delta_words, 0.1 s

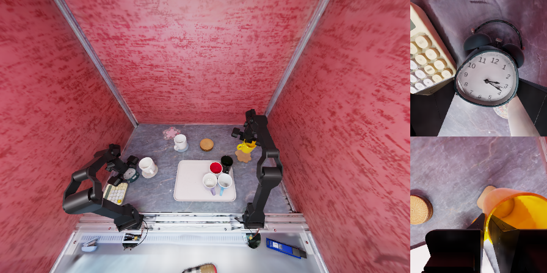R 263 629 478, 2 97 22, 92 7 -39, 3. L -477 752 297, 1 100 -1, 34 1 94, 75. Camera 795, 1 77 64, 100 -1 0

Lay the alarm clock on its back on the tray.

R down 48 away 2 tipnear 6 close 3 L up 5 tipaway 0 close 40
